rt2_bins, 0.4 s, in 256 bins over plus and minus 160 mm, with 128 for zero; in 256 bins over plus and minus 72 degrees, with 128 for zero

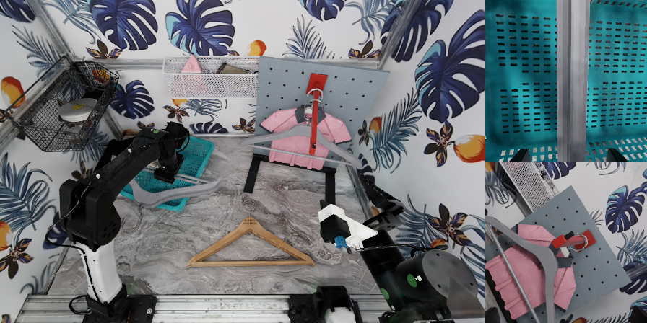R 165 -263 423, 97 25 2, 12 -55 83, 93. L 418 207 136, 23 20 -95, 95 -26 18, 53. Camera -55 -61 798, 63 0 -78, 0 -100 0

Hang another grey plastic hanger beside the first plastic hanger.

0 128 128 128 128 128 128 0 128 128 129 128 128 128 108
